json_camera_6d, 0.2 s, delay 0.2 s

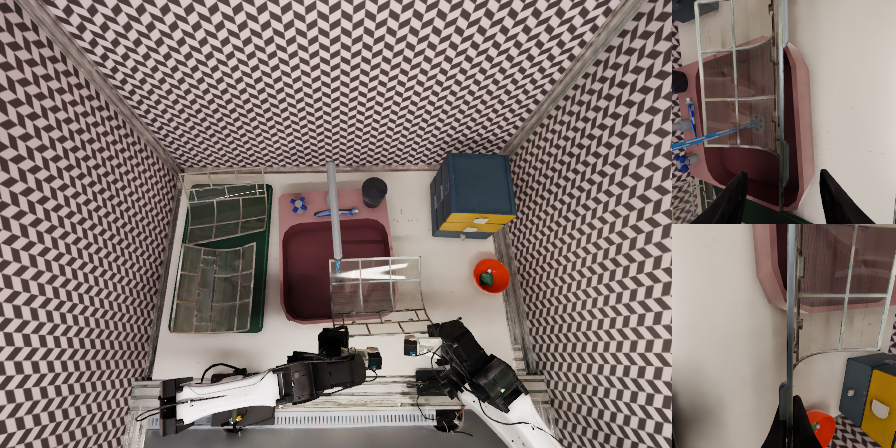R 254 279 924, -23 -15 96, -3 -99 -16, 1. L 19 290 881, 34 -15 93, 1 99 16, 51. Camera 1150, 0 -35 -94
{"right": {"position": [0.254, 0.279, 0.924], "rotation": [-0.972, 0.065, -0.224, -0.029, -0.987, -0.160], "gripper": 0.001}, "left": {"position": [0.019, 0.290, 0.881], "rotation": [0.941, 0.046, -0.337, 0.008, 0.988, 0.156], "gripper": 0.051}}

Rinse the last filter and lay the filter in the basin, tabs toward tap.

{"right": {"position": [0.254, 0.279, 0.924], "rotation": [-0.973, 0.065, -0.223, -0.029, -0.987, -0.160], "gripper": 0.000}, "left": {"position": [0.031, 0.285, 0.903], "rotation": [0.932, 0.045, -0.358, 0.010, 0.989, 0.150], "gripper": 0.052}}
